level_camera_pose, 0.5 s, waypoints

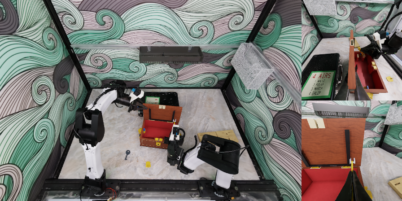R 130 730 420, 14 1 99, 99 0 -14, 3. L -33 646 509, 94 33 -13, -13 -1 -99, 12. Camera 871, 0 76 65, 100 0 0
R533682355514501599599500486003 L492662377594533487487499401012

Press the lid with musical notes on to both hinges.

R533682355514501599599501486000 L492664377593535487486499401000
